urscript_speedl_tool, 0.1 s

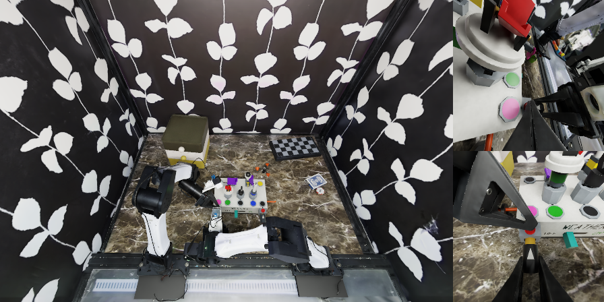R -29 826 276, 4 56 83, 100 -1 -5, 21. L -32 794 330, 80 42 -43, -8 -64 -76, 0. Camera 886, 1 77 63, 100 -1 0

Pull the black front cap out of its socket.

speedl(in_tool([-0.015, 0.001, -0.019, 0.00, 0.00, 0.00]), a=5) # right
rq_move(222) # right
speedl(in_tool([0.000, 0.000, 0.000, 0.00, 0.00, 0.00]), a=5) # left
rq_move(255) # left
